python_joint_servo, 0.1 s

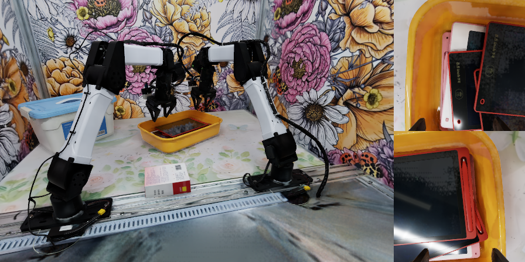R joints 15 128 123 -70 -3 -6, 466 -165 130, 24 11 -96, 37 -93 -1, 58. L joints -42 125 120 -79 -15 -77, 355 39 129, 23 13 -96, 58 -81 3, 61. Camera -489 86 411, 90 -22 -39, -23 -97 0
right.servo_j([0.263, 2.226, 2.141, -1.228, -0.044, -0.107])
right.gripper.move(0.058)
left.servo_j([-0.730, 2.188, 2.088, -1.377, -0.254, -1.352])
left.gripper.move(0.061)

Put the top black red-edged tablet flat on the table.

right.servo_j([0.260, 2.234, 2.149, -1.228, -0.049, -0.131])
right.gripper.move(0.059)
left.servo_j([-0.730, 2.196, 2.095, -1.394, -0.259, -1.337])
left.gripper.move(0.060)
